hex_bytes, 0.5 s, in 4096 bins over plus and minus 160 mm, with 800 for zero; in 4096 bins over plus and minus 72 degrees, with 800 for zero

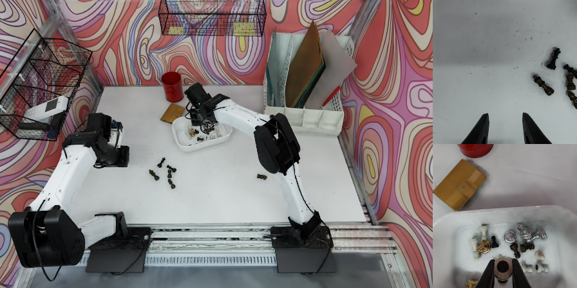R -69 765 638, -19 82 54, 96 5 26, 17. L -338 742 429, 0 94 33, 100 0 -1, 38. Camera 879, -1 83 56, 100 1 0

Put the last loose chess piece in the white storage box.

5847BBAE97FB7E27E0E1D800800800800800800910
